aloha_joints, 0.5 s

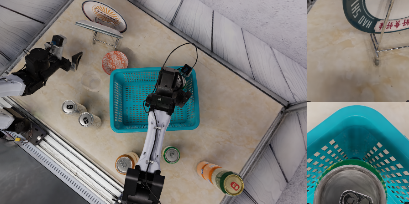R joints 24 123 100 -36 15 21, 511 -133 109, 57 -4 -82, -5 -100 1, 84. L joints 2 87 24 34 -6 0, 382 336 85, 87 13 -48, 11 -99 -6, 88. Camera 277 -188 960, 15 11 -98, 59 -81 0
[0.029, 1.517, 0.419, 0.586, -0.110, 0.001, 1.00, 0.417, 2.147, 1.749, -0.628, 0.255, 0.369, 0.95]

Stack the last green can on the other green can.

[0.029, 1.517, 0.419, 0.586, -0.110, 0.001, 1.00, 0.407, 2.199, 1.769, -0.570, 0.229, 0.339, 0.96]
